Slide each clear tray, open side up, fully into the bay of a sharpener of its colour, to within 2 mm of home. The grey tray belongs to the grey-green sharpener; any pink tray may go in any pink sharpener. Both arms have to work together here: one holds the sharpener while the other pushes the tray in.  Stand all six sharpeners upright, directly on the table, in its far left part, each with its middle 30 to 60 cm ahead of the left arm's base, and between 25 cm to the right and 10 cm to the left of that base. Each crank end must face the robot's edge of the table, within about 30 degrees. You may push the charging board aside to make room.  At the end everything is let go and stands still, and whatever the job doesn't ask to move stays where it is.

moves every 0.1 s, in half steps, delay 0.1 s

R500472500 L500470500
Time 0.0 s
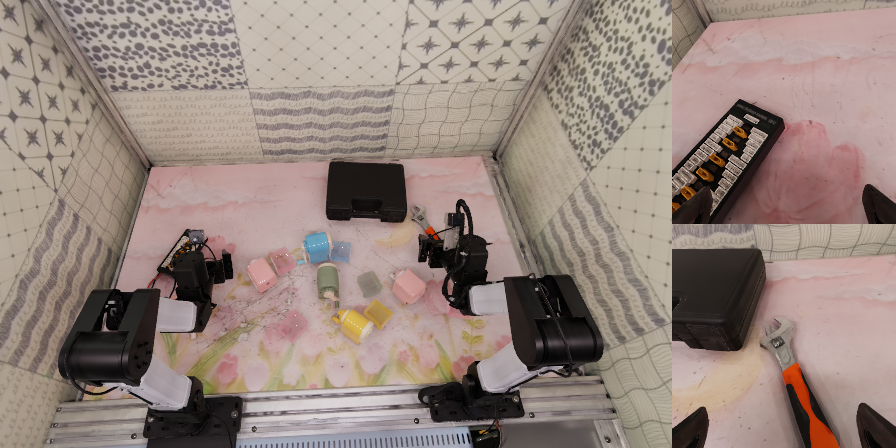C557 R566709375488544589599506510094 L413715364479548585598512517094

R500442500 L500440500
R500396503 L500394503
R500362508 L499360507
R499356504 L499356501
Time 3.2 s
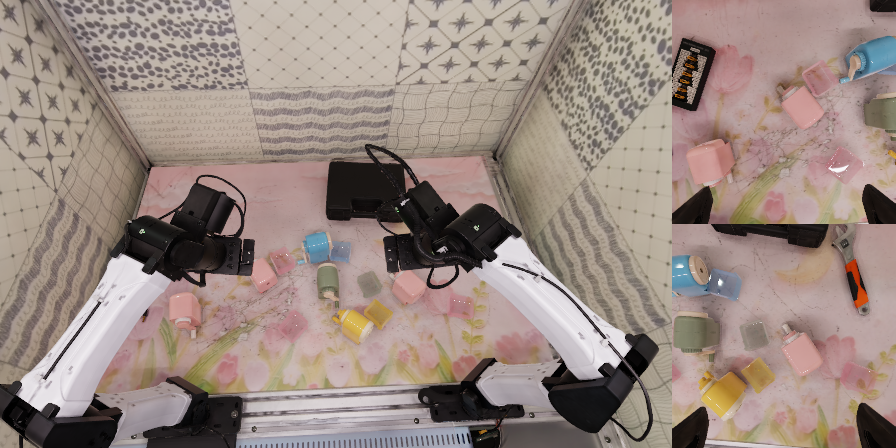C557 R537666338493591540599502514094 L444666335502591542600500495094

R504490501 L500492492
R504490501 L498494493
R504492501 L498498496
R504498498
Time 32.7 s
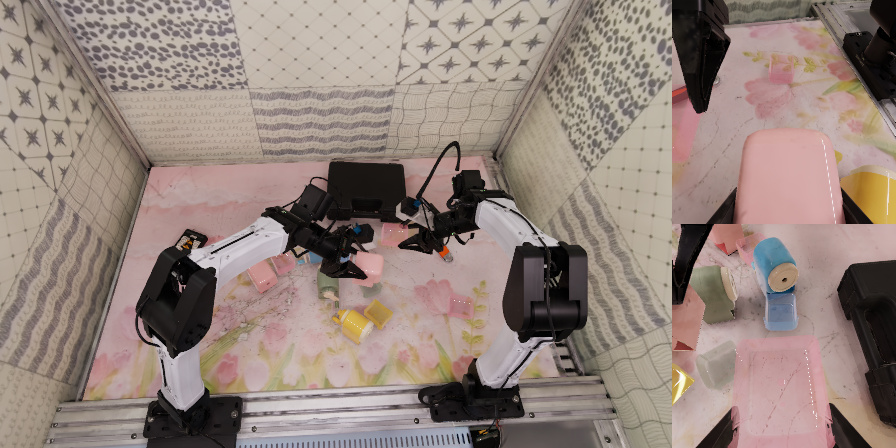C557 R539694365425565512515500599054 L517690342581556481481494402054

R448518479 L430444516510486493490
R451516484 L430442516510486490490
R451516484500506497490 L430444513510488490490
R444516478498506496490 L424446508508488491490
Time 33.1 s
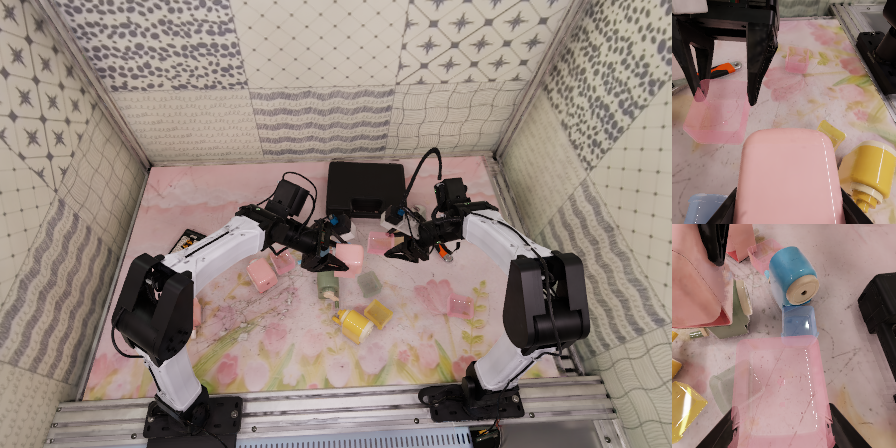C557 R529696359425566511515501599054 L505688346582556490492494401054

R454512484 L438444508508490491490
R462512491500506497490 L451450503508492491490
R467514494501506499490 L460458498507494493490
R467516488 L463466498505494494490
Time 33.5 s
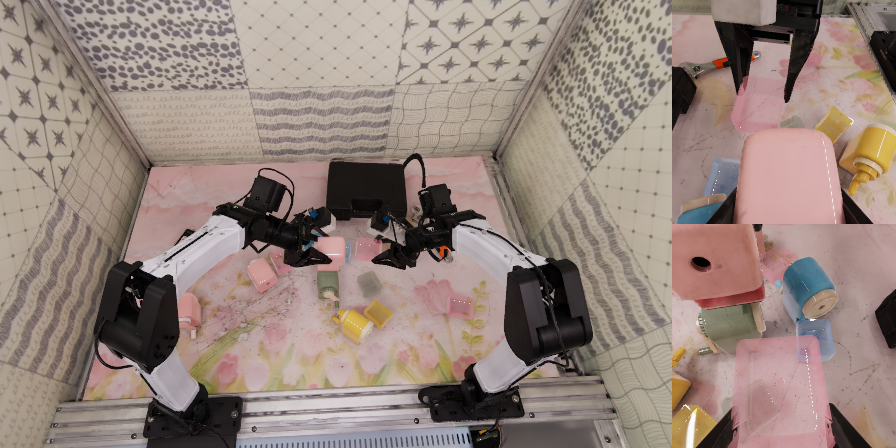C557 R522697356426566510515502599054 L496686350583556497500494400054

R469512490 L463464501507494493490
R474510495 L466462501507496493490
R482508499 L476460496508498494490
R486504500500504497490 L484458493510500493490
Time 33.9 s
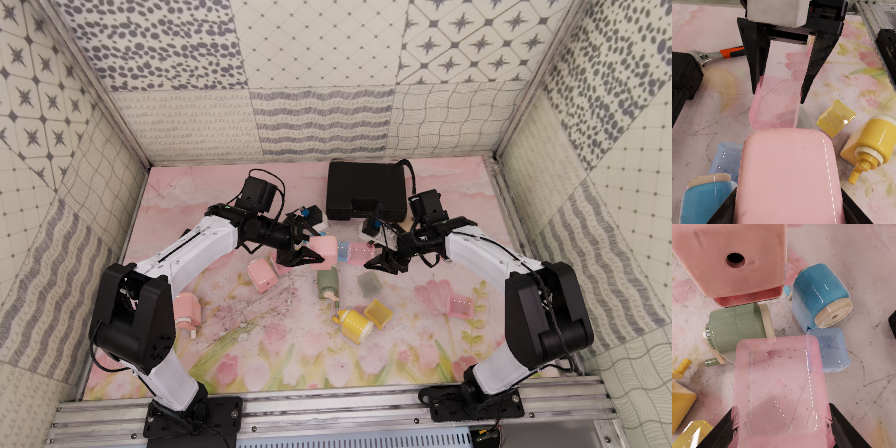C557 R517698353426566510515502599054 L491687351582557500505492400054

R489498503499506499490 L491458492510502493490
R487494502 L493458490511502491490
R486488503497504500490 L493460490510502493490
R486490503 L493460490510502493490
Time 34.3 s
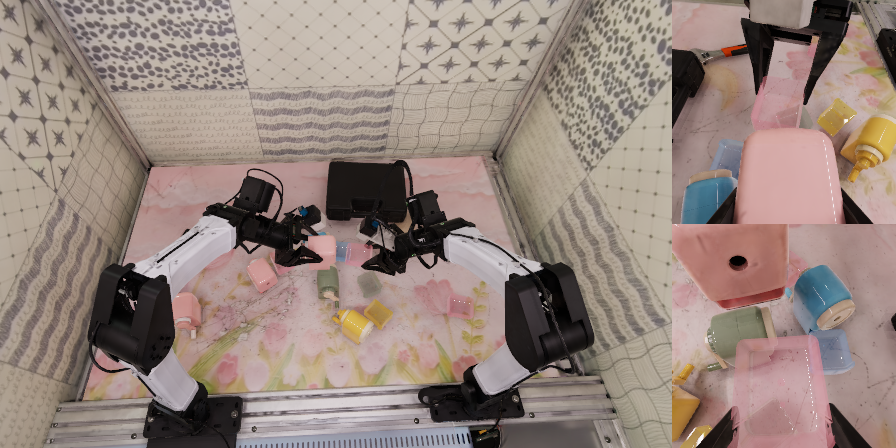C557 R516697352426566510517504598054 L491686351582557500505492400054

R489492506 L494462495510502493490
R490496505 L497474497505502494490
R493498504 L500490497
R493498504
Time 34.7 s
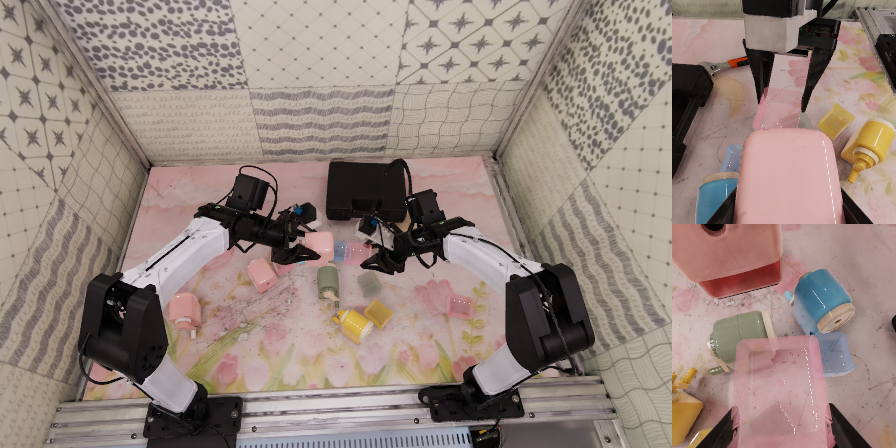C557 R515697352426566510518505598054 L490681350584555502505497400054

R493498504
R493498504
R496500504
R499500504
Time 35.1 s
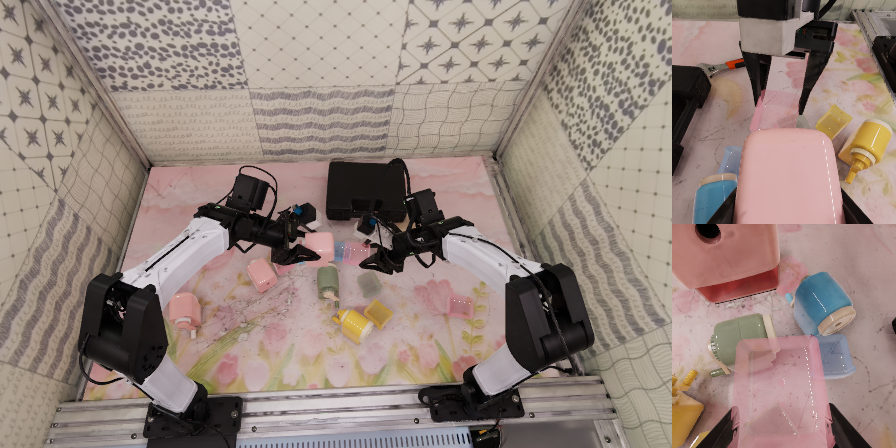C557 R515696352426566510518505598054 L490681350584554502504497400054

R499502504
hold
hold
hold
hold
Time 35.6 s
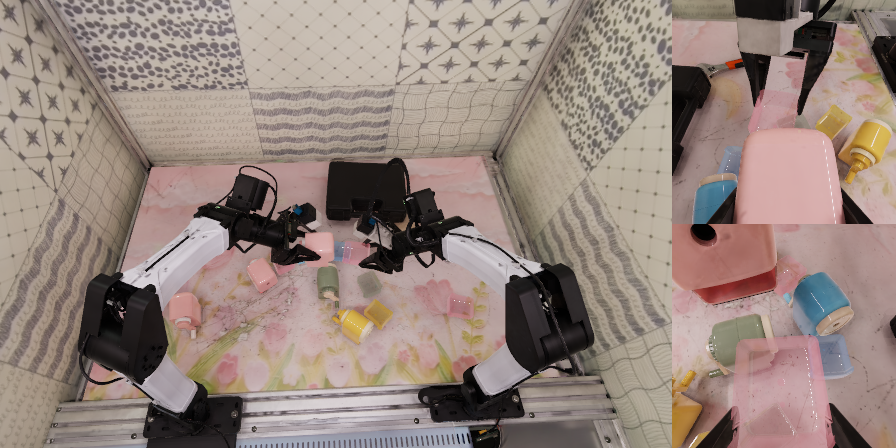C557 R515696353426567511518504598054 L490681350584554502504497400054

hold
hold
hold
R483494489500502503490
R463486478499506504490
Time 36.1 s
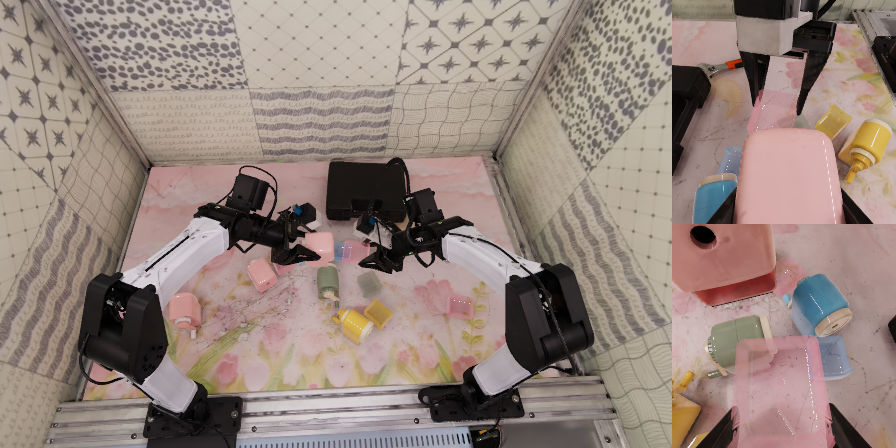C557 R514696353426566511518504598054 L490681350584554502504497400054

R460480476499506504490
R471476478500506503490
R488474489500508503490
R497476492500506500490
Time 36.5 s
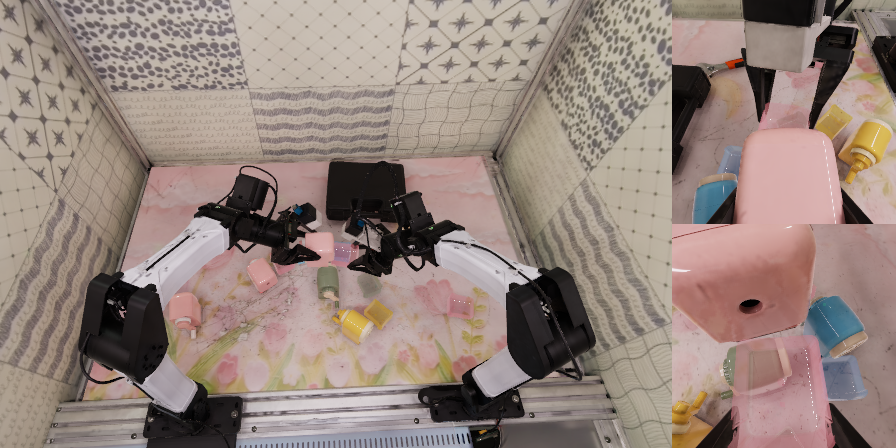C557 R508693350425565511518504598054 L490681350584554501504496400054

R498476493
R498472493501502501490
R496476493
R494480492
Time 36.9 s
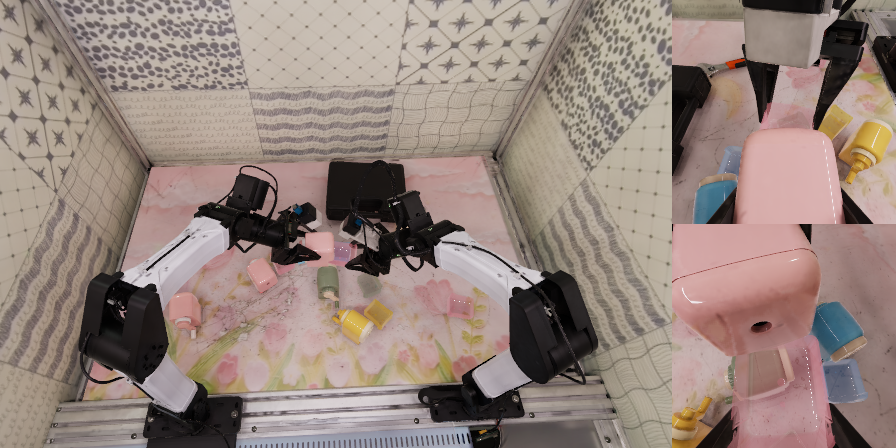C557 R506691349425565512520505598054 L490681350584554501504497400054

R491484492
R488486492
R491486483
R492486473
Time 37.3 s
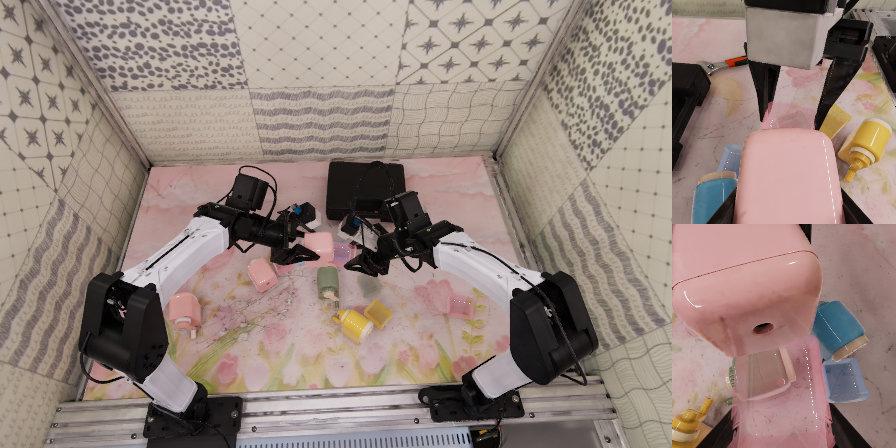C557 R506692349426566513521505598054 L489681350584554501504495400054

R495488470
R495490470502494504490
R490490482502482504490
R486492489502472504490
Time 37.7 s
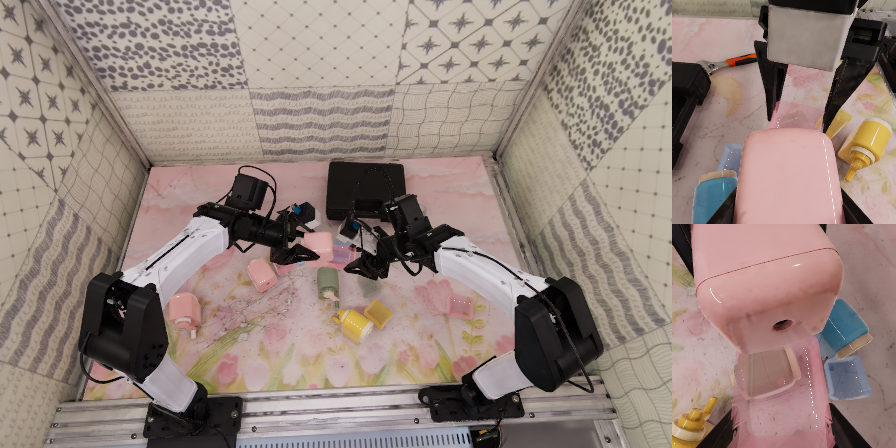C557 R506691347427567514522504597054 L489681350584554501505495400054

R481490493500464503490
R479490496499458504490
R476488494500464506490 L504496498
R474488492500470508490 L506496497
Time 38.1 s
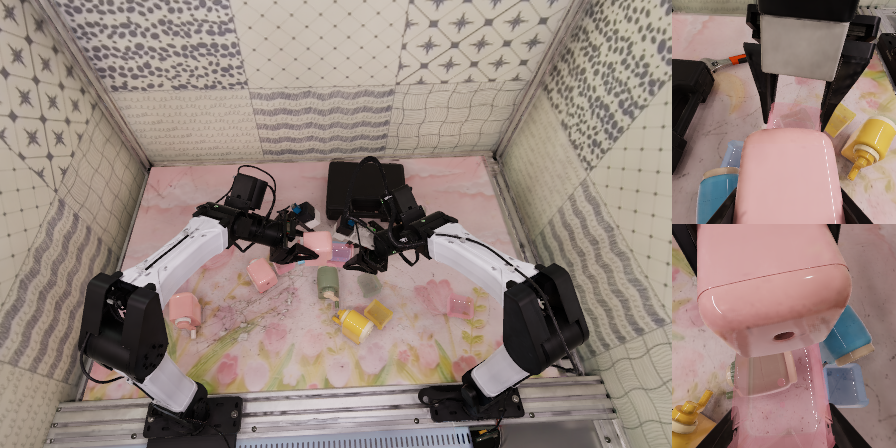C557 R505691349428570506511503599054 L489682351583555503506496400054

R473486488502476510490 L507494493
R470486488500480511490 L507494493500504494490
R466486490499484510490 L507494493500504494490
R462486491499486510490 L507494493500504494490
